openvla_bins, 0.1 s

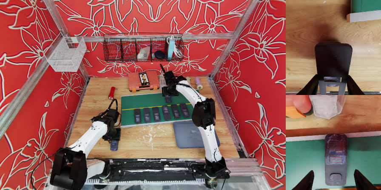R 197 -5 989, 0 31 95, 100 -3 1, 69. L -179 277 819, 3 60 80, 100 -1 -3, 47. Camera 864, -2 -61 -79

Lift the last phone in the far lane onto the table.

128 128 128 128 128 128 190 128 128 128 129 129 127 7
